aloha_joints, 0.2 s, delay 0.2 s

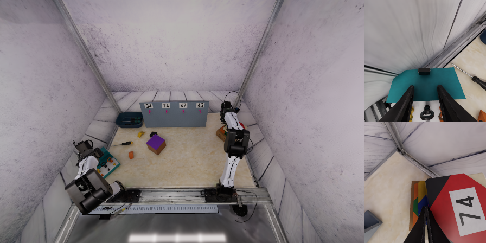R joints -8 121 105 -50 26 38, 487 -454 151, 32 -50 -80, -80 -60 5, 0. L joints 43 68 37 -16 -6 -5, 227 541 124, 43 54 -73, 77 -64 -2, 42. Camera -142 -67 893, 66 0 -75, 0 -100 0
[0.751, 1.192, 0.638, -0.278, -0.108, -0.092, 0.48, -0.133, 2.104, 1.834, -0.864, 0.453, 0.660, 0.00]

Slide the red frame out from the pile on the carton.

[0.751, 1.192, 0.638, -0.278, -0.108, -0.092, 0.49, -0.135, 2.093, 1.827, -0.856, 0.459, 0.656, 0.00]
